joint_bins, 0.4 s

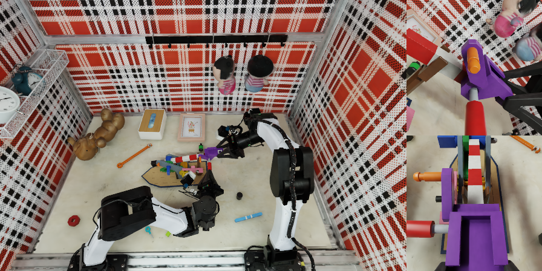R joints 6 113 93 -67 -56 -87, 372 -133 171, -4 82 -56, 100 5 0, 40. L joints -73 122 57 62 -68 -51, 286 -89 149, 100 -9 -3, -4 -66 75, 0. Camera -133 -64 879, 64 0 -77, -1 -100 -1

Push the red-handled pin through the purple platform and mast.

128 128 128 128 128 128 0 132 130 131 127 132 128 0
